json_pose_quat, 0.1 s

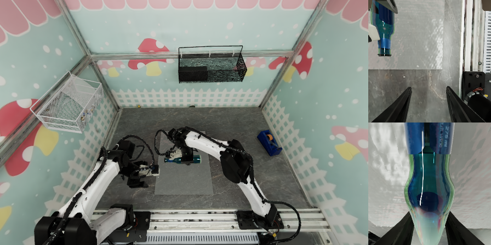R 291 22 29, -1 -9 -100, 100 3 -2, 50. L 163 226 96, -1 -42 -91, -100 -1 2, 64. Camera -58 45 796, 63 0 -77, -1 -100 0
{"right": {"position": [0.291, 0.022, 0.029], "rotation": [0.028, 0.697, 0.716, -0.038], "gripper": 0.050}, "left": {"position": [0.163, 0.226, 0.096], "rotation": [0.157, 0.696, -0.686, 0.146], "gripper": 0.064}}

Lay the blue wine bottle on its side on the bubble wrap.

{"right": {"position": [0.290, 0.023, 0.025], "rotation": [0.029, 0.700, 0.713, -0.034], "gripper": 0.033}, "left": {"rotation": [0.157, 0.695, -0.686, 0.147], "gripper": 0.063}}
